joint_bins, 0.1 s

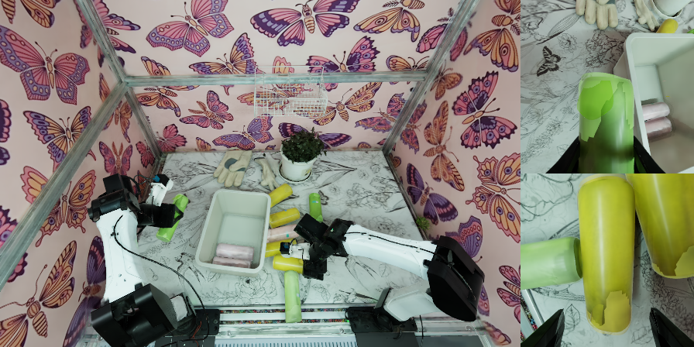R joints 50 85 51 -48 -5 -29, 159 -87 59, 2 18 -98, 98 -18 -1, 78. L joints 27 73 74 -74 31 35, 263 341 221, 45 -36 -81, -29 -92 25, 41. Camera -118 72 883, 63 0 -77, -1 -100 -1

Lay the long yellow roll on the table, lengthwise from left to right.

128 130 125 134 128 128 218 128 128 128 128 128 128 57
